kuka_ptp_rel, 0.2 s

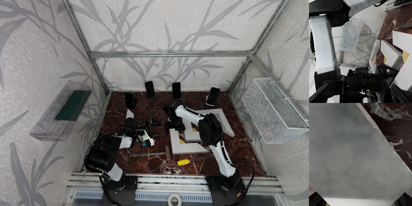R joints 37 137 112 -76 -8 33, 316 -37 23, -23 -1 -97, 5 -100 0, 90. L joints -15 94 28 67 73 74, 257 64 193, 1 -100 0, -26 0 -96, 91. Camera -89 80 892, 62 3 -79, 1 -100 -3

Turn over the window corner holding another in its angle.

R: PTP_REL {A1 -0.80, A2 -0.97, A3 4.34, A4 -4.27, A5 0.31, A6 -2.91}
R: GRIP(90.1)
L: GRIP(90.5)
